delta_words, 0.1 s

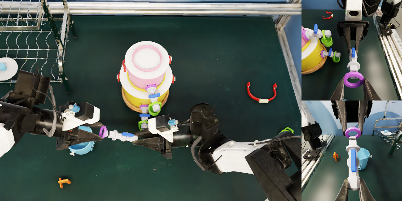R 0 732 236, -99 14 -3, -3 2 100, 18. L -100 677 235, 86 52 2, 2 -1 -100, 31. Camera 866, 4 90 43, 100 -5 0

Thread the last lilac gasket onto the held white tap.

R right 0 tipaway 0 close 13 L right 1 down 3 near 1 tipaway 0 close 13
